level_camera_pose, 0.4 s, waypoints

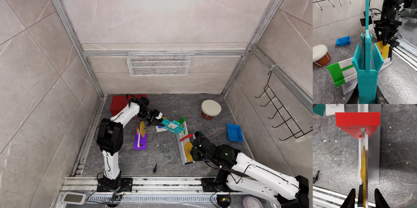R 217 764 263, -23 89 40, 97 19 14, 31. L 40 687 412, 89 30 -33, -40 17 -90, 17. Camera 901, 0 77 64, 100 0 0
R554691316477589540597519514031 L510672353589530467460517410017

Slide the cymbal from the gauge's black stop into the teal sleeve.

R554691316476589540597520514027 L510672353589530466460517410000
